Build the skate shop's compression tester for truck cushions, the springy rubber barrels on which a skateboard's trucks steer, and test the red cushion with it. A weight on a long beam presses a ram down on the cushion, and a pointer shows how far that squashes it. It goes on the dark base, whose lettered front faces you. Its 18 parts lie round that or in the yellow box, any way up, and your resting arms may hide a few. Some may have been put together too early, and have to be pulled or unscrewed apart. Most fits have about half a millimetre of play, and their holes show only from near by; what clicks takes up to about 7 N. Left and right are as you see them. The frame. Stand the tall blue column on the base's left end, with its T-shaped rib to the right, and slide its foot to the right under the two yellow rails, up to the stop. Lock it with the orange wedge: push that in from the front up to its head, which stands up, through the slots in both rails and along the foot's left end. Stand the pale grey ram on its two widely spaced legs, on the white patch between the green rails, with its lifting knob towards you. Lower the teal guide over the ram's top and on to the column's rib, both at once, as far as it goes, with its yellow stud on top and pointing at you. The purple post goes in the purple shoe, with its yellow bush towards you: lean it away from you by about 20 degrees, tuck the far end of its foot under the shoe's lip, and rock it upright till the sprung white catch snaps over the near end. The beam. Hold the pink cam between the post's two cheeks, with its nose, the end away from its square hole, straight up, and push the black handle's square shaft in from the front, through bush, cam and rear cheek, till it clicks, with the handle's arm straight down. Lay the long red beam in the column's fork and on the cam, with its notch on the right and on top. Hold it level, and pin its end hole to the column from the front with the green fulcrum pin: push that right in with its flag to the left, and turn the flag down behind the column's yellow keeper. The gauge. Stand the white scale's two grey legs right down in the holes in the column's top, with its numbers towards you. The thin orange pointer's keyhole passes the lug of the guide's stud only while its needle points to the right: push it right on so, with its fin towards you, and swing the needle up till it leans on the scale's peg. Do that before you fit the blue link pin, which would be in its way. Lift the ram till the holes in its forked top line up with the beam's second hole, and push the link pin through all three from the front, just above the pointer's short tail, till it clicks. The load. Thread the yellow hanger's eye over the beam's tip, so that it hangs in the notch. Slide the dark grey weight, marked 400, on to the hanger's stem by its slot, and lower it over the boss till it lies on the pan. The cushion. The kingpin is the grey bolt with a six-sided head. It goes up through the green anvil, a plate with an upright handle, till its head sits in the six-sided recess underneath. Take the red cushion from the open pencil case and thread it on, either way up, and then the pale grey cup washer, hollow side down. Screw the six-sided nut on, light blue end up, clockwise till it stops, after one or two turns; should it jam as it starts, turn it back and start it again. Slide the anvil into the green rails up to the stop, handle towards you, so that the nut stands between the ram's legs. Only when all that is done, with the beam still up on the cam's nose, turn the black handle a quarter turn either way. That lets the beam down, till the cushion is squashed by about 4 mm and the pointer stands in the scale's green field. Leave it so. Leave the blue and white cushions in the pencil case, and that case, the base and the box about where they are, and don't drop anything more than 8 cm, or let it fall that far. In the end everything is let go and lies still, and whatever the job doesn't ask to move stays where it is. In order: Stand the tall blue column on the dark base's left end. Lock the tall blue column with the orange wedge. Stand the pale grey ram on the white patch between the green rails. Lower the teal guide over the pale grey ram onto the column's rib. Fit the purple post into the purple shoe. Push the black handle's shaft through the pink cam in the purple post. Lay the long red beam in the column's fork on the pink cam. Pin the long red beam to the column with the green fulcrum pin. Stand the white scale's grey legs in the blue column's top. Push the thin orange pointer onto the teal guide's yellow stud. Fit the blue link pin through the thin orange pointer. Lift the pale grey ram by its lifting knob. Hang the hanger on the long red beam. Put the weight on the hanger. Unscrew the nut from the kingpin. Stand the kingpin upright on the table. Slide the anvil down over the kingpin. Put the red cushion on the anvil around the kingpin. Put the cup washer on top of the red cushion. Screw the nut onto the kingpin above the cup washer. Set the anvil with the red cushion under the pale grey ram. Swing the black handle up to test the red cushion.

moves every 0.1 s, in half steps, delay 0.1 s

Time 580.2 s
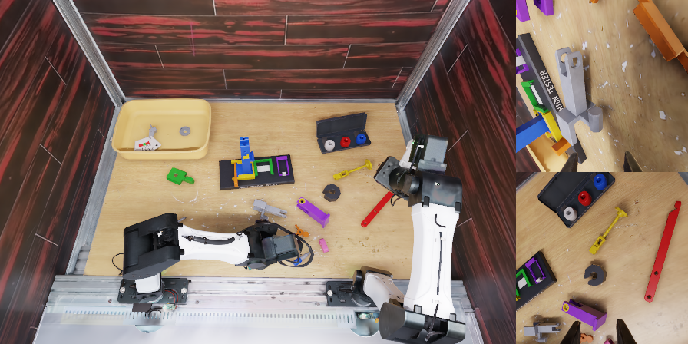C562 R579683342500582558581533452026 L501735327510572569475569432033

R516518515498502507500
R512516516498500507500
R509516516498500507500
R509518516498500507500
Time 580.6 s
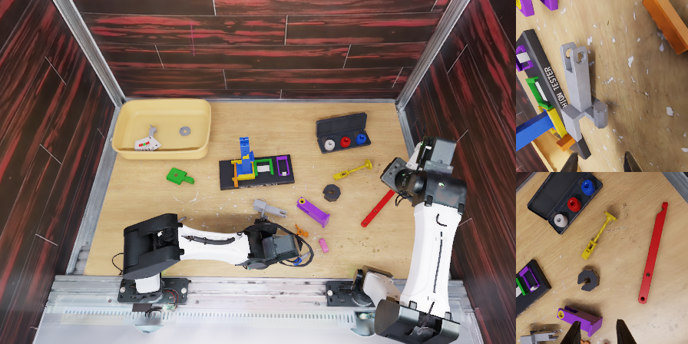C562 R584684341504582557578534447026 L501734328509570571474570434033

R509520516498500507500
R509520516498500507500
R504516516498498507500
R498514518498496507500
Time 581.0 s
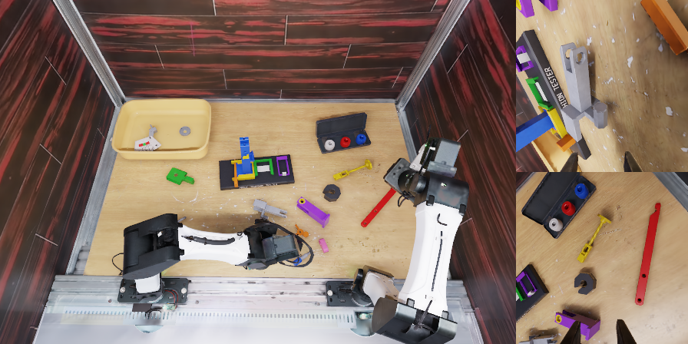C562 R587685341505582557576534444026 L501734328509570571474570434033

R495514518498494507500
R495514518498494507500
R495514518498494507500
R495514518500494506500
R495512515500494506500
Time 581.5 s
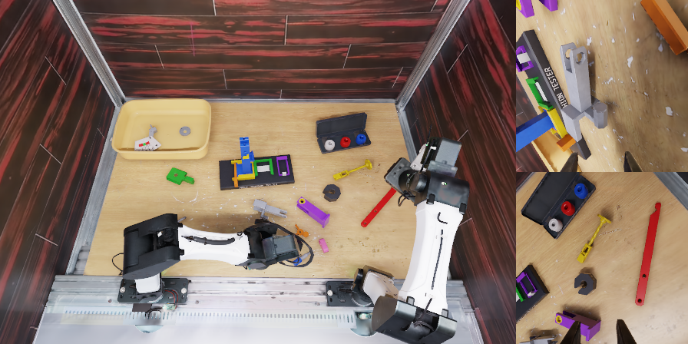C562 R587685341504582557576534444026 L501734328509570571474570434033

R495506510
R498500504
hold
hold
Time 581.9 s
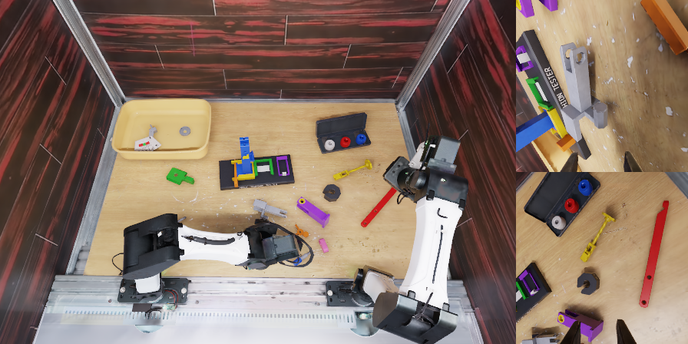C562 R587686343501582557576536446026 L501734328509570571474570434033

hold
hold
L505516514
L507526526
L509534533
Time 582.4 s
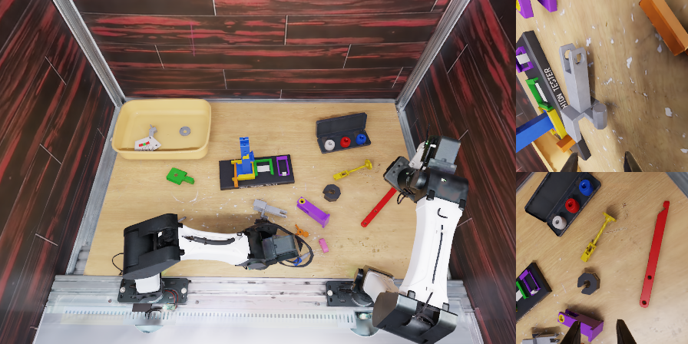C562 R587686343501582557576536446026 L501734328509570571474570434033

L504528528
L505524526
L508520523
L506522524
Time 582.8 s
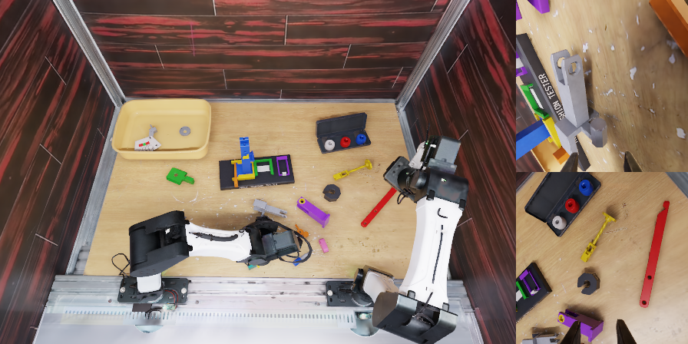C562 R587686343501582557576536446026 L502738331509570571474570434033

L502522523
L502520520
L502520520
L502520520
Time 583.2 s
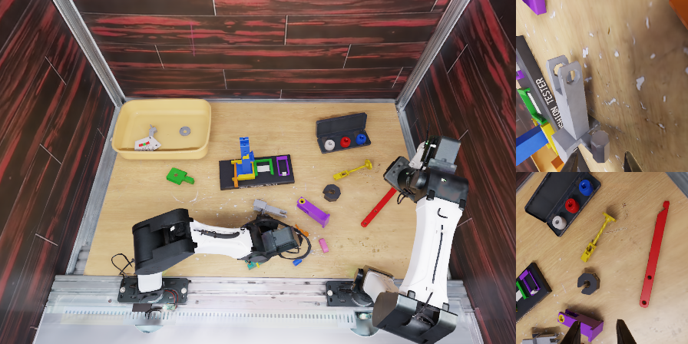C562 R587686343501582557576536446026 L502740334510570571474571434033

L501520518
L499514514
L500510511
L498508507
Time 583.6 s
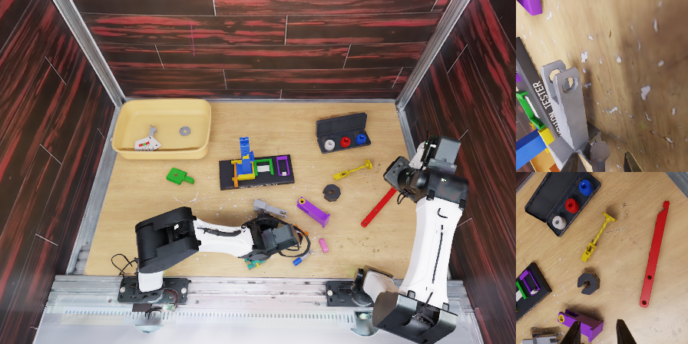C562 R587686343501582557576536446026 L503742335510570571474571434033

L498508507
L497508508
L497508508
L497508506
L500504503
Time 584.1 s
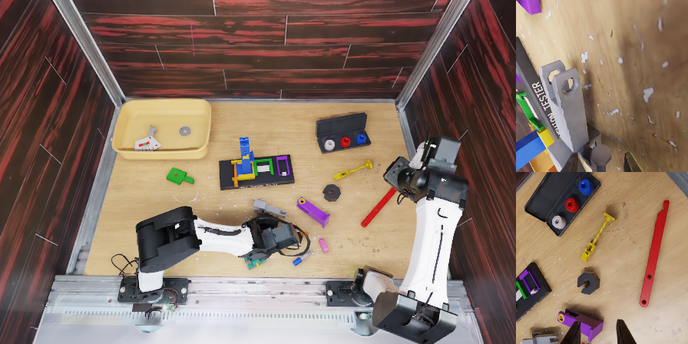C562 R587686343501582557576536446026 L502743336509570571474570434033

hold
hold
hold
hold
L501500501501498499467
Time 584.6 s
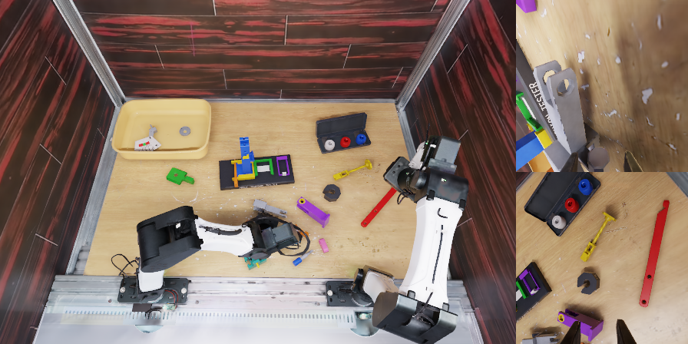C562 R587686343501582557576536446026 L502743336509570571474570434033

L501500501501498499467
L501498501501498499486
L500498500501498499488
L500498500501498499488
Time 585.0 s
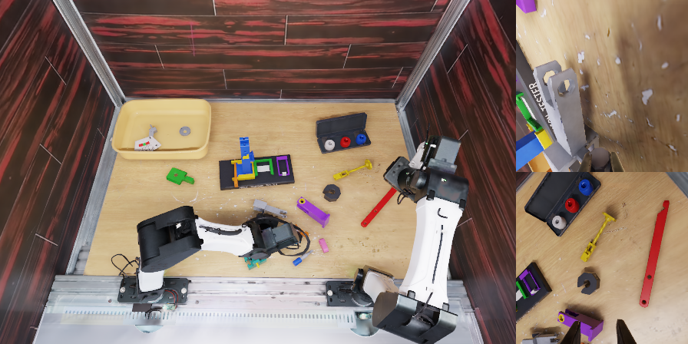C562 R587686343501582557576536446026 L502743336509570571474570434014

L500498500501498499487
L500472500
L500448500
L503428506499498493490
L508412512499494484490
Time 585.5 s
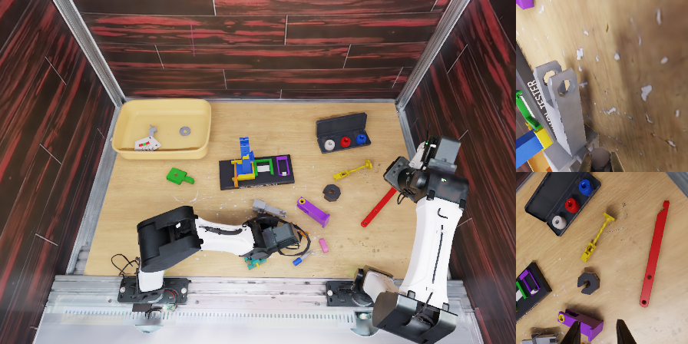C562 R587686343501582557576536446026 L502742336507571570473569433014

L515412522496488469490
L518422532493484457490
L520436536491482451490
L525440536489482447490
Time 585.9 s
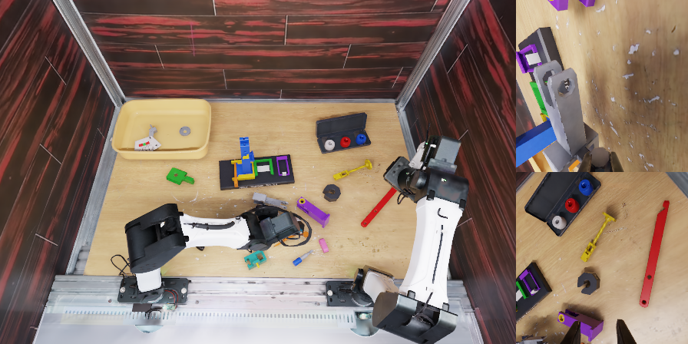C562 R587686343501582557576536446026 L503734340511571569486570430014

L534438537493482442490
L540432537494482437490
L541428541494482435490
L539428543496484433490
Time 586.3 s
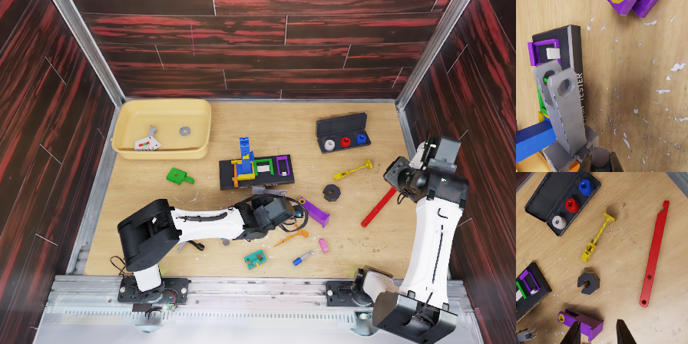C562 R587686343501582557576536446026 L504731346518572567508567426014

L536428545496484433490
L535430544497486432490
L529434544499488433490
L525438542499488433490
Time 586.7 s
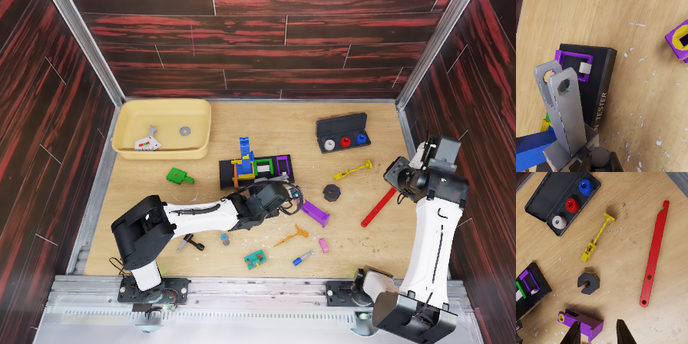C562 R587686343501582557576536446026 L507726353529568567533559426014

L524436543500490432490
L524432543503492429490
L521430546504492428490
L521428546507494428490
